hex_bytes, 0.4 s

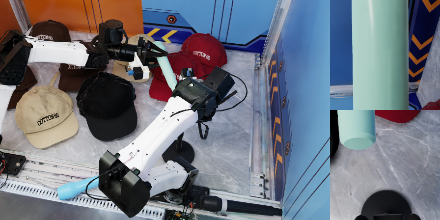R 59 673 584, -17 78 60, 98 7 18, 40. L -5 650 802, 99 14 -7, -14 99 -5, 35. Camera 881, 0 75 66, 100 0 0

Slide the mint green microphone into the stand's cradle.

7FE80A801800800800CC981D80681F800800800CBB
